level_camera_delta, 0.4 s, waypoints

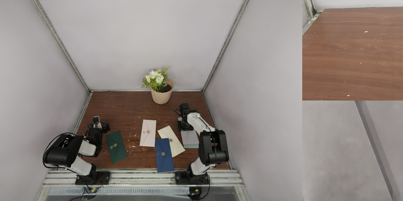R 240 836 407, 14 99 10, 99 -14 1, 55. L -387 808 456, -23 23 95, 97 9 21, 91. Camera 903, 0 77 63, 100 1 0

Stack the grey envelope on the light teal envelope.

R525505490508496505496 L500500500
